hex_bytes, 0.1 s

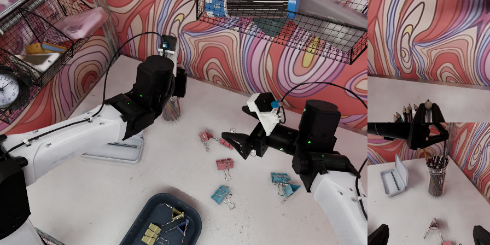R 136 507 313, -76 32 57, 61 2 79, 93. L -22 473 470, 27 31 91, 96 -1 -28, 6. Camera 722, 0 85 53, 100 0 0

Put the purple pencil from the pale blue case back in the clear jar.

8008008008008008000007E280280E800800800FFF
